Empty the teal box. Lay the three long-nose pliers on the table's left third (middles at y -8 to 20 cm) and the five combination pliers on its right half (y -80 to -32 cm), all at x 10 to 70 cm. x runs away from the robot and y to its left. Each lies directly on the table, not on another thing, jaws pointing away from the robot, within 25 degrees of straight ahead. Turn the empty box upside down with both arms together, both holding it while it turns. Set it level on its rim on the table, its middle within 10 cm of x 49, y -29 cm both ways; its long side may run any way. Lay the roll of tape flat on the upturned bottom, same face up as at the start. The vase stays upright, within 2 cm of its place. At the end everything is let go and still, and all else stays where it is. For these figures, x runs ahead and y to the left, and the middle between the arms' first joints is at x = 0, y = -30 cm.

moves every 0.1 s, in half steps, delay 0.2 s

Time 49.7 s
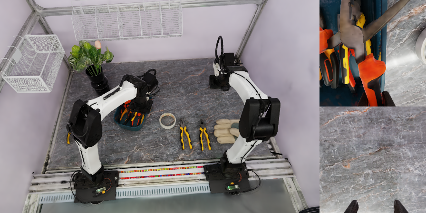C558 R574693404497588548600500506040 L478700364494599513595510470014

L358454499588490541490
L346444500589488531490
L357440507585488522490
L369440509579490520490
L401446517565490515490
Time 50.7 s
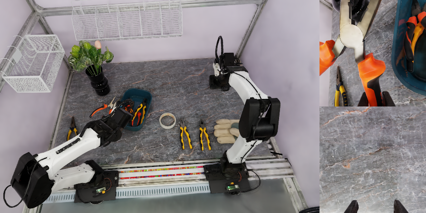C558 R574693404497588548600500506040 L438695353463562569582557493014

L493476518518492503490
L493478516518492501490
L493480514514492501490
L495486510510494501490
L498492506506496500490
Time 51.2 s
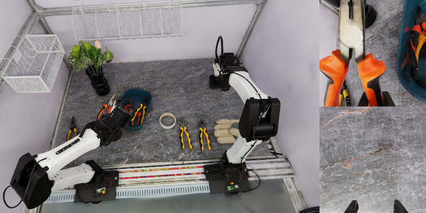C558 R574693404497588548600500506040 L438693355461558571581558496014

L498496504
hold
hold
hold
hold
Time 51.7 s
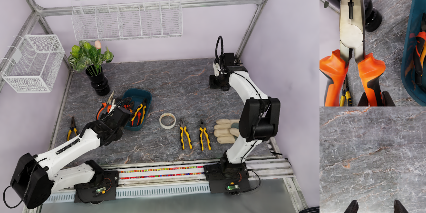C558 R574693404497588548600500506040 L437691356459554573581559502014

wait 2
L492504496492496492490
L482506491487492485490
L471508482473484475490
L467506478466480464490
L461510472456476454490
L460522464449476449490
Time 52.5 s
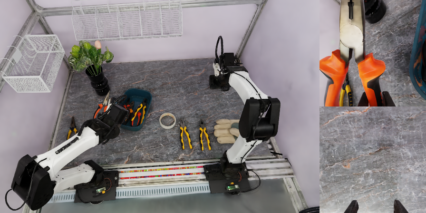C558 R574693404497588548600500506040 L432692355456561566584554505014

L462538454443478445490
L469544450441480441490
L471560448443482439490
L473570450445484439490
L488596459459496450490
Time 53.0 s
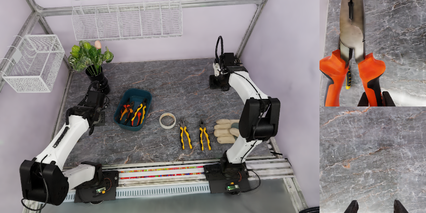C558 R574693404497588548600500506040 L417696351464586535593531519014

L503614472474506463490
R472500493498504504484 L519608485489514473490
R447498485494508508484 L522596493497514482490
R407496475489514511492 L518566509505512486490
R376494465487518515500 L515548517509510490490
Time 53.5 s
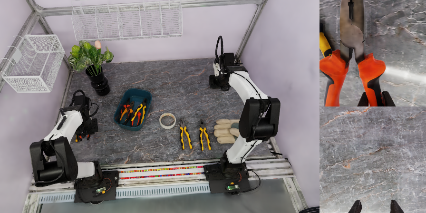C558 R573693404497588548600501505029 L411715342481598509596516524014

R358490461485526519500 L515528515507508490490
R356494456481532519500 L516516509505508490490
R356500454477538519500 L518508503501508490514
R358504453477540519500 L518508497499508490512
R360504451477542519500 L518508493497508490510
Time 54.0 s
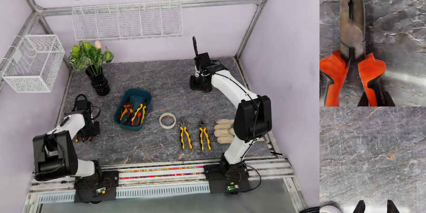C558 R544690398489590542599512500024 L410722345482597513596515523014

R360502451477542519500 L521510489495508490500
R360500453477542517500 L519486487495506490500
R358500453477540517500 L517460485494504492500
R360504451475540517500 L513418485494502494500
R362506449475540515500 L508380492
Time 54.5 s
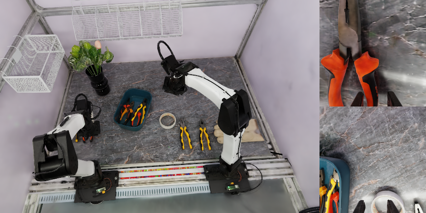C558 R510689390482593533595525481024 L412722345484598514597512521025

R372506451475538513500 L507364486
R380508452475534513500 L508370468494502498500
R410512455478530509500 L510402456488502495500
R434514460478526505500 L510424456486502495500
R472518470482518497500 L510458462486500495500
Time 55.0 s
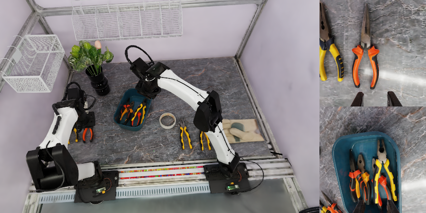C558 R479687383474592528586535463024 L411700347485597518597511521025

R497516480486512493500 L508478470490500495500
R517520481489508489500 L507490478492500498500
R515518485492504492500 L505492484
R509514490494502494500 L505492490
R509514490496502494500 L504490494
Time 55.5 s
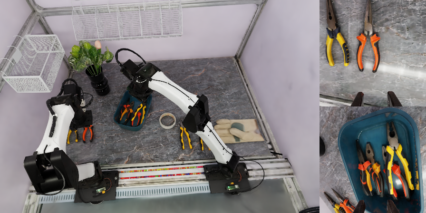C558 R472687380474593524581535453024 L412693343486598513597511520025

R506510492 L504490496
R504508494 L502490500
R502504496 L502494500
hold
hold
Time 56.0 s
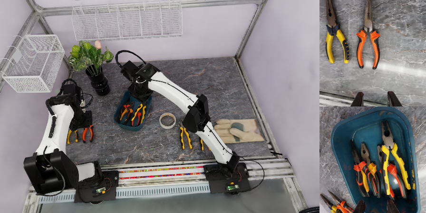C558 R473689379476594523581532452024 L412692342486598512597511520025

hold
hold
hold
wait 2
R500520502494500498509
R498542504488500497509
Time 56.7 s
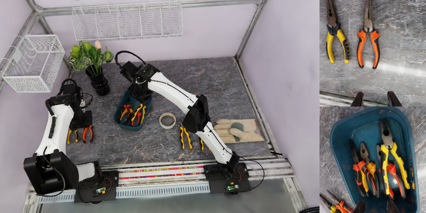C558 R473689379477595523582532452024 L412692342486598512597511520025

R496576506480502495505
R494604508474502495500
R490606507476502497500
R487594511482502501500
R483574511488502503500
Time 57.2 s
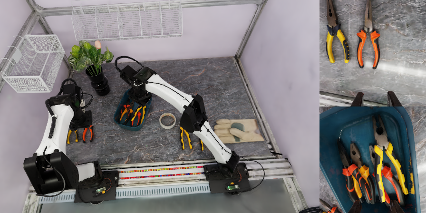C558 R473699379481597516583524450033 L412692342486598512597511520025

R477564511494500506500
R477558511496500506500
R482556509496500506500
R481552511496502506500
R481550511498502506500
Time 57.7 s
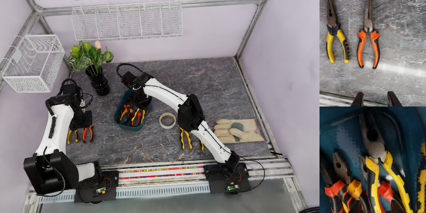C558 R472711380483598511583520448033 L412692342486598512597511520025

R483540509
R490530507
R492520508
R494518506
R496518504
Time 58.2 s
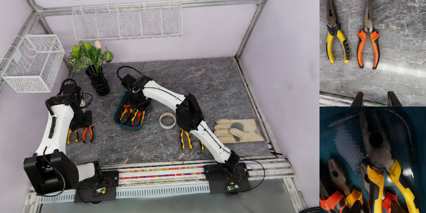C558 R470716381481598511582522447033 L412692342486598512597511521025

R496518504
R496516502
R498510500
hold
hold
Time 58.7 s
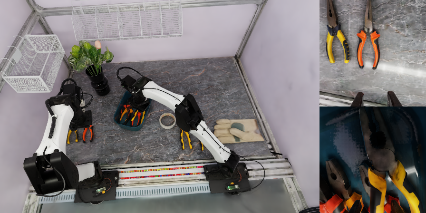C558 R469718381481598510582522447033 L412692342486598512597511521025

hold
R500500500498500500467
R500500500498500500467
R500500502500500500486
R500498502500500500486
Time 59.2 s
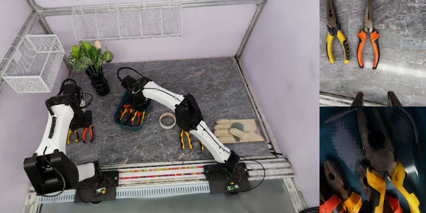C558 R469718381480598509582522447015 L412692342486598512597511521025

R500500502500500500486
hold
hold
hold
hold
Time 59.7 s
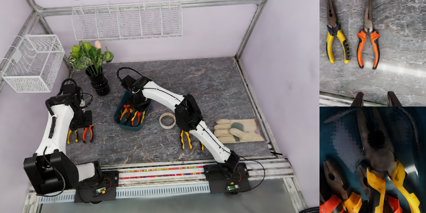C558 R469719381481598509582521447015 L412692342486598512597511521025

R502476504506498496490
R506454504513498491490
R510418507529500487490
R513384511545502484490
R525344513563510483490
R531300520577514486490
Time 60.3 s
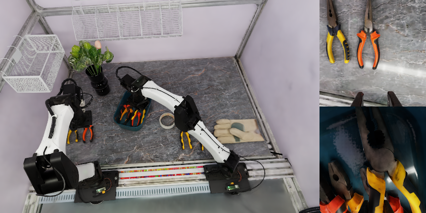C558 R469717382484598512583520447015 L412692342486598512597511521025

R574302542574508472490
R617318564564504455490
R654366578549496434490
R684408588536492418490
R682440578525490413490
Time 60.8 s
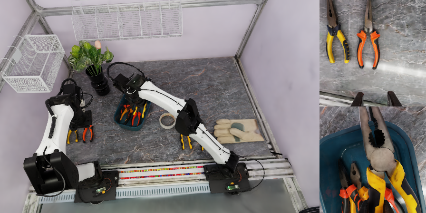C558 R475699385500591541586521454015 L412692342486598512597511521025

R665446565520488417490
R626442547518486431490
R594432535519484445490
R555416521522486467490
R537414514521490479490
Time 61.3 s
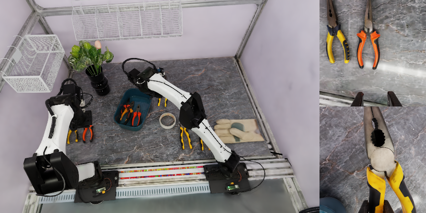C558 R503701399536582545589483458015 L412692342486598512597511521025

R523406511525494489490
R521402511524496493490
R519404511524498495490
R520404509524498495490
R520408507524498497490
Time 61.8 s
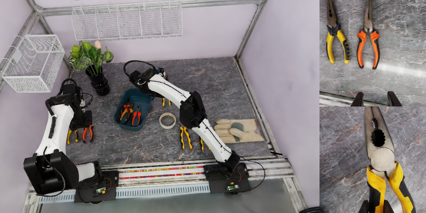C558 R506702400542578546589474463015 L412692342486598512597511521025

R516422507520500497490
R512446505514500497490
R504478504508500496490
hold
R498512498
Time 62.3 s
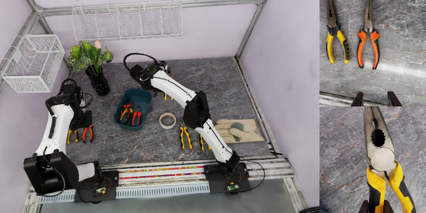C558 R509689401542573554589478461015 L412692342486598512597511521025

R498512498
R498512498
R498508500
R498506500
R498506500
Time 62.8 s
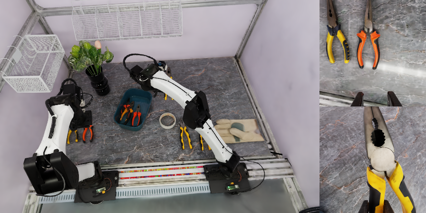C558 R509690401543572555589476461015 L412692342486598512597511521025

R498506500
R500506500
R498506500
R520506509496498502490
R541506520492496504490
R576504538488494505490
R599486557489494515490
R618474574489494521490
R622474580489490523490
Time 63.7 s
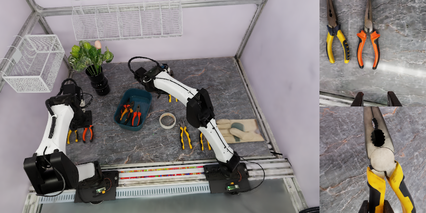C558 R517695402545574550588469465015 L412692342486598512597511521025

R614484582485484523490
R610496578483478523490
R606502576481476523490
R606500574481476523490
R604502578481476523490
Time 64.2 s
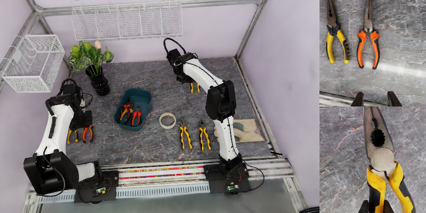C558 R548694416540582540590472467015 L412692342486598512597511521025

R600506583483476523490
R586560577475476521490
R573612558463476518490
R538648532457480518490
R509658517459484516490
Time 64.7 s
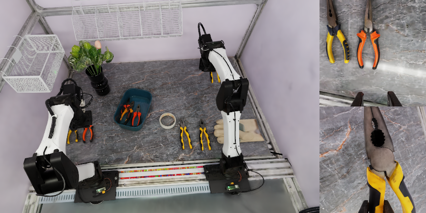C558 R575693431532589533593476474015 L412692342486598512597511521025

R484630503469486516490
R476596505483490515490
R480564509495494516490
R481548515501496514490
R481538515503496514490
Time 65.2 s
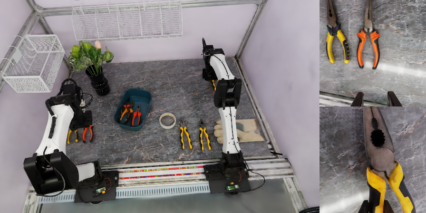C558 R582719432529595512595473485015 L412692342486598512597511521025

R483526517505498514490
R483520515505498514514
R483514515505498514511
R483514515505498514509
R483512509501498514500
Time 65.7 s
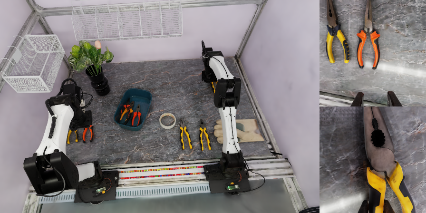C558 R581723432529595512595473486021 L412692342486598512597511521025

R486514503499498512500
R486512499497498510500
R488512499498498508500
R492510500498500506500
R490490497500500504500 L519498517500502498500
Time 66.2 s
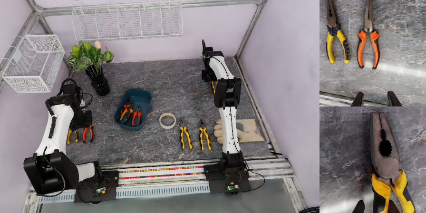C558 R581723434526595514596476486026 L412692342486598512597511521025

R490468493502500504500 L540496534498504496500
R485438483504500502500 L573494562496506494500
R479408473 L592486585496506494500
R461388440 L609482600498504492500
R447378411 L617482604496500492500
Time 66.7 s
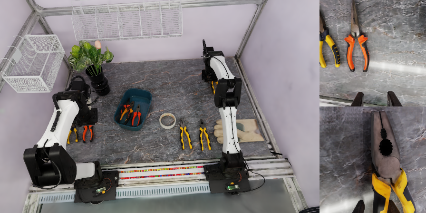C558 R580722433523596514597478486026 L420693347488599510598510514025

R440384389 L621484602494500492500
R439392395504502496500 L621486602493500490500
R451412409504506496500 L611488590492500492500
R464432416500508496500 L602488579490500491500
R480452425496508494500 L581492556490500493500
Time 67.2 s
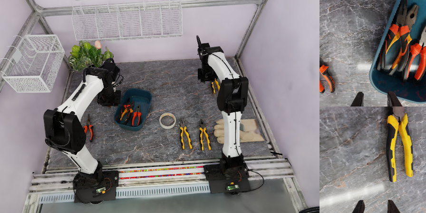C558 R567702416520597516598481490026 L445691370495599509600504506025

R489460435496508492500 L562494539490500495500
R500468456498508492500 L531498514490498499500
R510476470498508492500 L512500499492498502500
R515482481500506492500 L502502492492498502500
R517484485500506492500 L500502494494498502500
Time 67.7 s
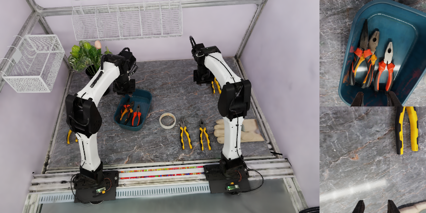C558 R560695406519597514598482489026 L460689383499600508600500505025

R517484487500506492500
R517482489502506492500
R515482491502504492500
R512486493502502494500
R508492496
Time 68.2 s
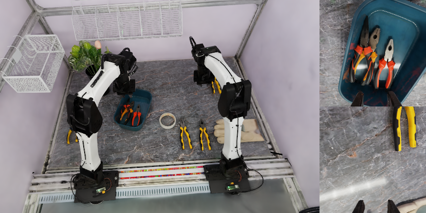C558 R561694405521597513597481487026 L460689382499600505600501506025

R504500498
R500506500
R500506500
R498506502
R498504502
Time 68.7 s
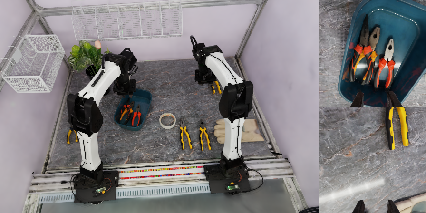C558 R563692404523596514597478486026 L460689382499600504600501506025

R498502502
R498502502
R498502502
R498502502
R498502502
L496520492498502500510
R498502502 L495538482496504500510
L492568468492508500506
L490578457490510497500
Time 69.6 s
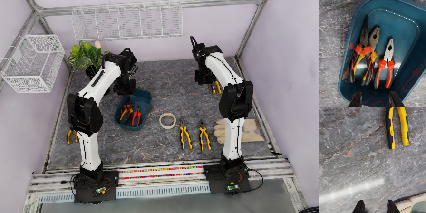C558 R563692404524596514597478486026 L460691381498600504600501506031

L493564472498510496500
L497550488506508494500
L502538504512506493500
L502534508512506493500
L501524510512504493500
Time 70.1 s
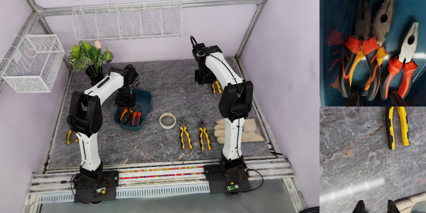C558 R563692404524596514597478486026 L458709373496600492600504502034

L501522510512504495500
L502520506510504495500
L500522504508502496500
L498512502506502496500
hold
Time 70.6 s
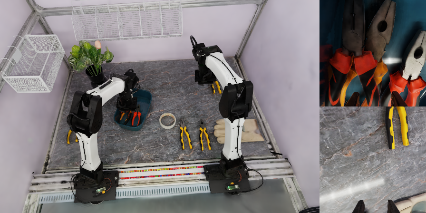C558 R563692404524596514597478486026 L458717374498600496600503501034

hold
L498496498
L496496494
L496496494
L496494496
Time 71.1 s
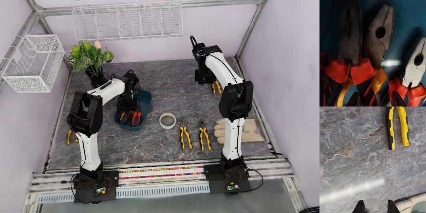C558 R563692404523596514597479486026 L459718375498600498600502501034

L498490502
L500488506
L498492504
L500496502
hold
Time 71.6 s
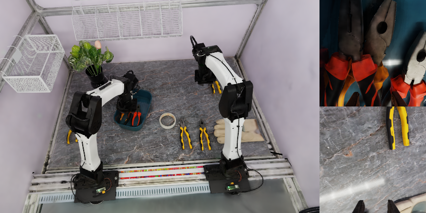C558 R562692404523596514597479486026 L458718374498600498600502500034

hold
hold
L500500502500500500466
L500500502500500500466
L500500502500500500486
L502500500500500500487
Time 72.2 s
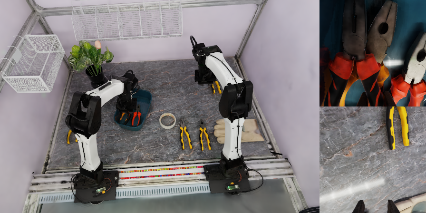C558 R562692404523596514597479486026 L458718374499600498600501500015

L502500500500500500487
L502500502
L500500502
L500500502
L502500500
L502476504504500502490
L500452506508500504490
L498414508521502513490
L492384508535502524490
L469370476541498528490
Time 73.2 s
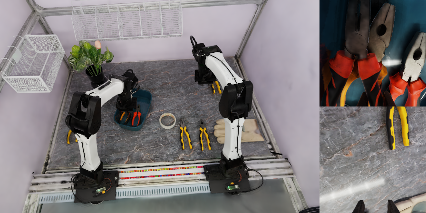C558 R562692404523596514597479486026 L458716375499600499600501500014

L445374447542492530490
L416416421529482526490
L403460407513476521490
L416492425501476516490
L431504442499480512490
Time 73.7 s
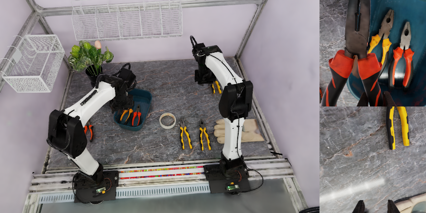C558 R562692404523596514597479486026 L453693366489597522599511501014

L457504472499486510490
L475502487502490508490
L484502499504494506490
L486504501504494506490
L486504501504494506490
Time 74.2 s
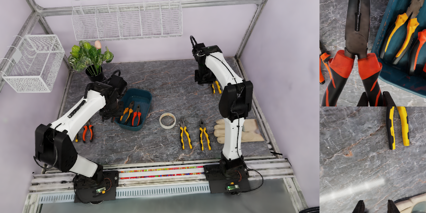C558 R562692404523596514597479486026 L445692357484597519599515509014

L486502503504494506490
L488500503504496506490
L492498504504498504490
L496500502
hold
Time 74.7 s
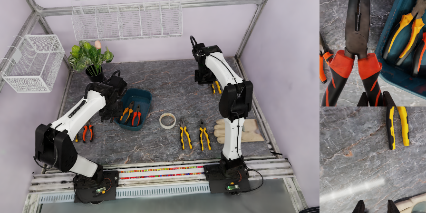C558 R562692404523596514597479486025 L443693357481596519598517511014

hold
hold
hold
hold
hold
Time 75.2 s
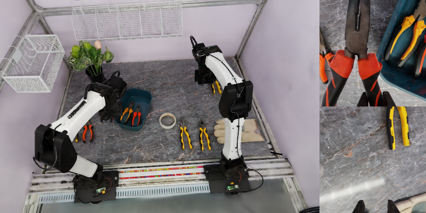C558 R562692404523596514597479486025 L443693357480596520598518511014

L491506483496496496490
L480512469494494492490
L463528444491488487490
L458540430489488481490
L466572432489492481490
L477598445491496483490
L494610468495502486490
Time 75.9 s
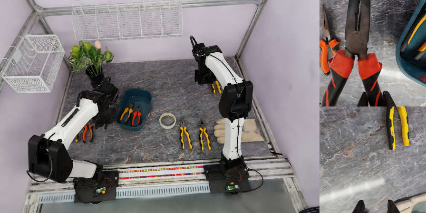C558 R562692404523596514597479486025 L435698348482597516597515520014

L503608490499506488490
R476500495502500504500 L511582511505506490490
R451500487502498508500 L513564521509506490490
R411498477503498514500 L515550523506506492490
R386496468503498520500 L513544517504506492490
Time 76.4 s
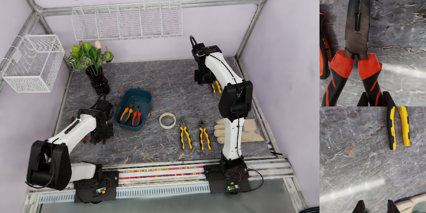C558 R561692404523596514597479487025 L430717339485598510597512522014

R366494461505500524500 L511530513500506494490
R358492459507504528500 L510520509500504494490
R354488460506506530500 L510510505498504494514
R352486462508506530500 L508510500496504496511
R350484464508506532500 L508510496494504496509
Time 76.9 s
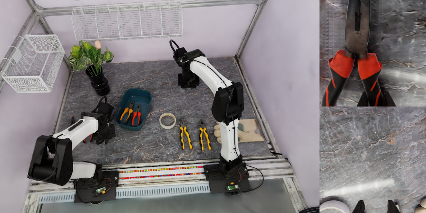C558 R536693398511598517599490493025 L431723341486598514597510522015

R350490466506506532500 L508510494492504496500
R347496468504506530500 L508484492492504496500
R347498470504506530500 L506458492494502496500
R347496468504506530500 L506414494
R349494468504506530500 L504382494
